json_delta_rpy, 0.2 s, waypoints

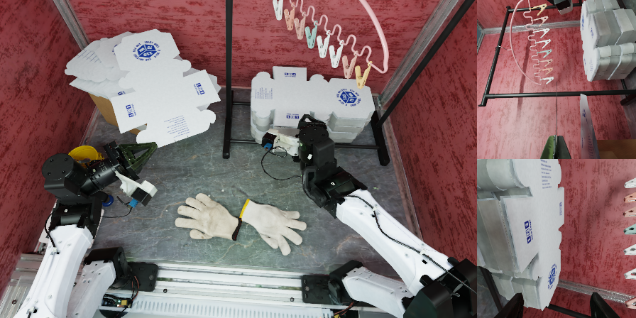R 368 -180 260, 95 -1 -32, 32 -1 95, 53. L 253 198 299, 62 -78 3, 7 2 -100, 2. Camera -88 -23 853, 50 2 -86, 6 -100 1

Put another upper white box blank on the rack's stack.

{"right": {"position": {"x": -29.8, "y": 14.6, "z": 4.8}, "rotation": {"roll": -1.5, "pitch": -3.8, "yaw": 15.3}, "grip": 0.55}, "left": {"position": {"x": -35.3, "y": -14.8, "z": -15.2}, "rotation": {"roll": -1.1, "pitch": 3.8, "yaw": -6.5}, "grip": 0.00}}
